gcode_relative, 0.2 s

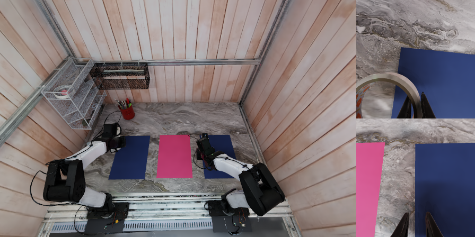R 301 -211 43, 62 -1 -79, -1 -100 0, 25. L 363 304 69, 54 7 -84, 11 -99 -1, 14. Camera -135 -60 890, 64 0 -77, -2 -100 -1

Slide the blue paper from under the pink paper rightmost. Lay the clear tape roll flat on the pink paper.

T1 G91 G1 X2.6 Y-1.0 Z10.9 A-0.1 B-0.5 C1.3 S53.8
T2 G91 G1 X-1.9 Y-19.6 Z0.4 A0.0 B0.0 C0.0 S0.0
